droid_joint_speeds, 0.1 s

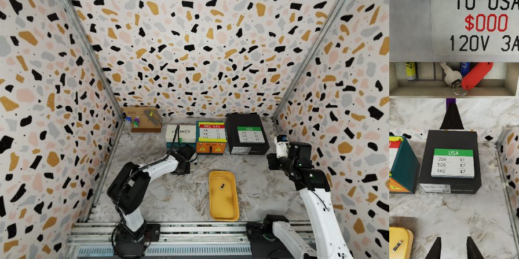R joints -4 53 60 -52 -3 -3, 269 -314 252, 71 0 -70, 0 -100 1, 30. L joints -37 101 62 -38 -9 -35, 299 116 42, 27 -1 -96, -1 -100 1, 0. Camera -100 59 905, 63 -2 -78, -1 -100 2

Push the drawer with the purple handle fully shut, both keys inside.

[0.00, 0.00, 0.00, 0.00, 0.00, 0.00, 0.68, 0.01, 0.02, 0.00, -0.07, 0.07, 0.01, 1.00]
